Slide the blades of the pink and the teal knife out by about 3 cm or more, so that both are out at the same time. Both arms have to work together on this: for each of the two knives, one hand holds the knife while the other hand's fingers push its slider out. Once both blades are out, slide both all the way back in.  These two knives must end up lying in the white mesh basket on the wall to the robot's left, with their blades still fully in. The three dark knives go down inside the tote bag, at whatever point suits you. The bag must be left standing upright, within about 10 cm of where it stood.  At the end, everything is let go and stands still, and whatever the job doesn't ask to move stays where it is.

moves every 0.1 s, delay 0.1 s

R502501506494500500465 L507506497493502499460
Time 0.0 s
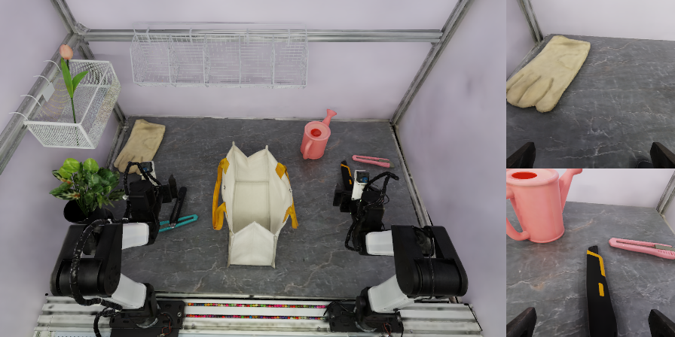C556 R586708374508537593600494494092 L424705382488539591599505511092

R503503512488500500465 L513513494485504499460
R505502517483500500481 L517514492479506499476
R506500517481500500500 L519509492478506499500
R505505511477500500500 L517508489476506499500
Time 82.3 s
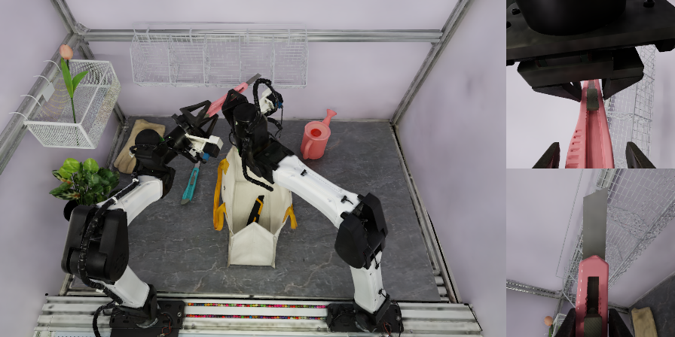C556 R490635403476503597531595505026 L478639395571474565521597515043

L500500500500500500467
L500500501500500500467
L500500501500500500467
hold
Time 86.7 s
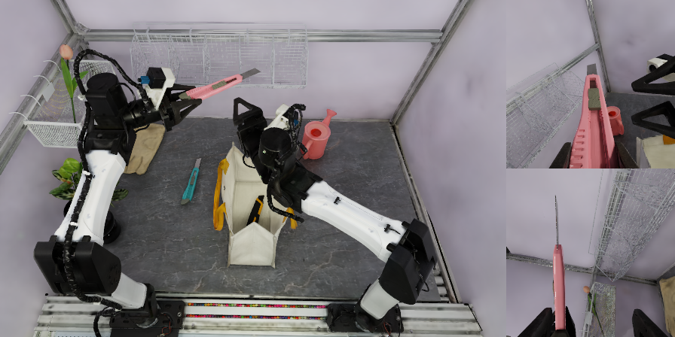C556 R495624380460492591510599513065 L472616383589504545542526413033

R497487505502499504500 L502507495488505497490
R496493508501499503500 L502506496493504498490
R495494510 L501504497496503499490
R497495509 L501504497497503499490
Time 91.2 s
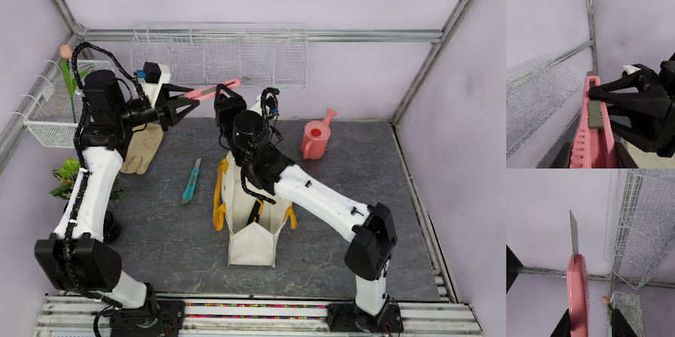C556 R483619390465487593496599512031 L471617383591507542541513410033

R472507485500494496500 L504501497
R473507485500494496500 L503501497
R472507485500494496500 L503501497
R472507485500494496500 L503501497
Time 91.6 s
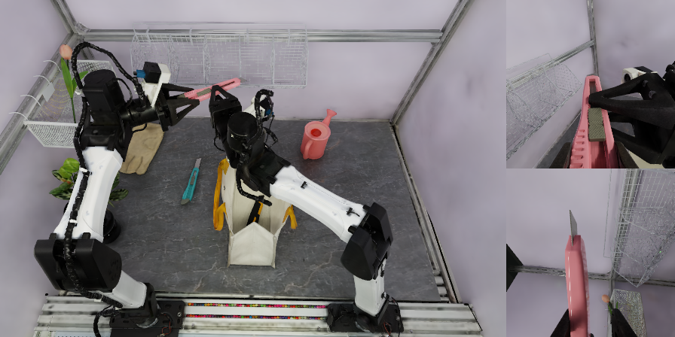C556 R480619389466487593496599512031 L471617383591507542541514410033

R475506486500494496500 L503501497
R478506488501494496500 L503501497
R480506489501494496500 L503501497
R480506489501494496500 L503501497
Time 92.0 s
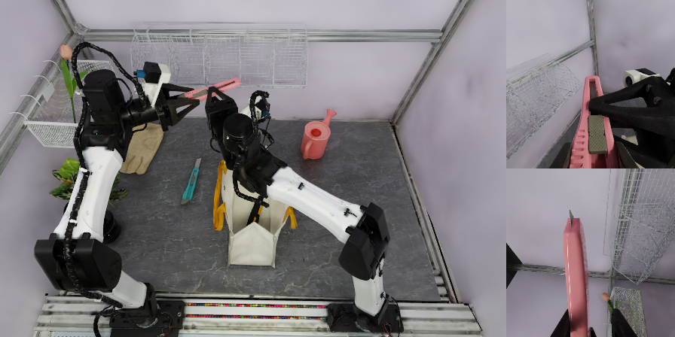C556 R478619388465488593496599512031 L471617383591507542541514410033

R480506490501494496500 L502501497
R482506491501494497500 L502501498
R486506494500495497500 L501501498
R490505496500496498500 L501501498
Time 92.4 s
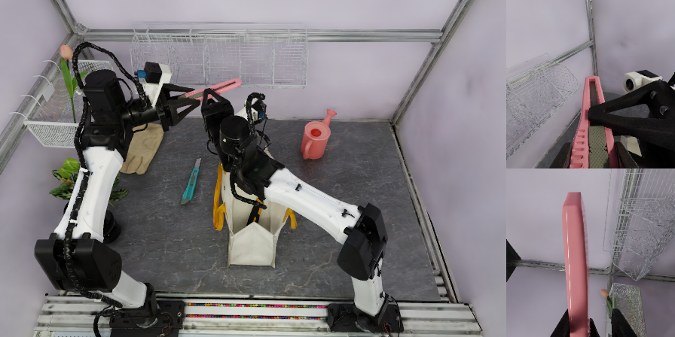C556 R476619386464488592497599512031 L471617383591507541540513410033

R490505496500496498500 L501501498
R491505496500496498500 L501501498
R490505496500496498500 L501501498
R490505496500496498500 L501501498
R491505496500496499500 L501501498
R491505496500496499500 L501501498
R491505496499496499500 L501501498
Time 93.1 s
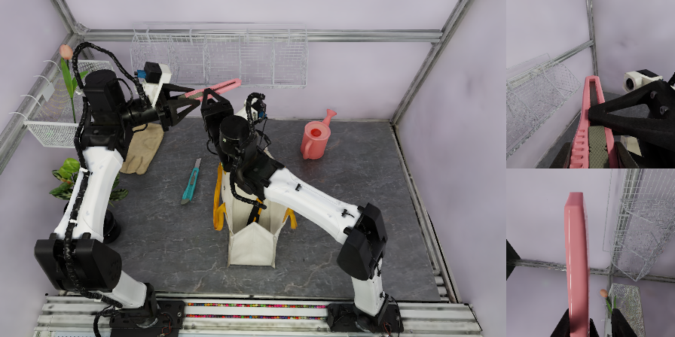C556 R476619386464487592498599513031 L471617383591507542540513410033

R491505496499496499500 L501501498
R491505496500496499500 L501501498
R492503494500496499535 L501501498
R492501492499496499535 L501501498
R498496481500496500520 L502503498
R504488471502495502500 L504506497497502499490
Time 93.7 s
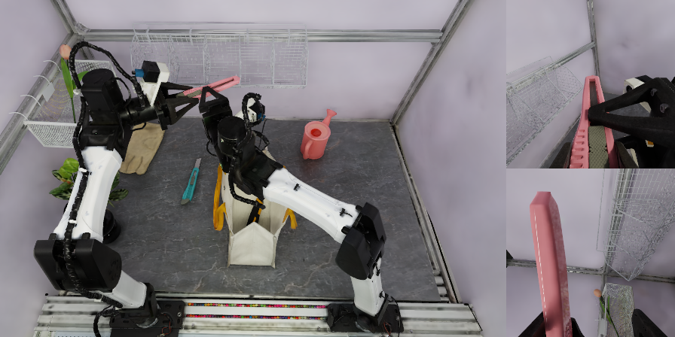C556 R475622387464491593501599510065 L471616383590506542541515410033

R509488462502495502500 L504506497497502499490
R511486456502496502500 L502504501
R517488460501493498490 L483501508504491504490
R523492466501491494490 L466499516509483509490
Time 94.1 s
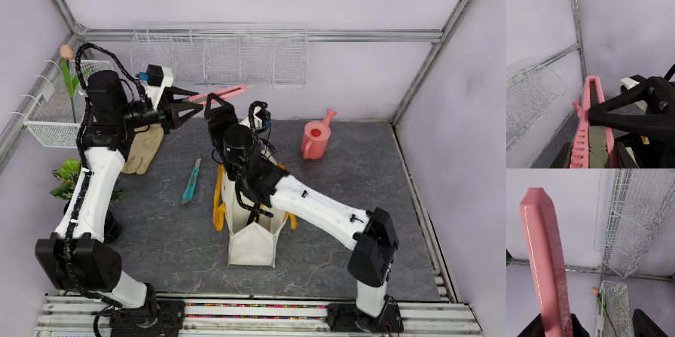C556 R479624381464492593502600509064 L474617379594506533532512406033

R531499479499489490494 L452498520513478513490
R546503500498494487500 L444493518516477516490
R557504515497498487500 L442490516518477517490
R560506519496500486500 L443491514518478519490
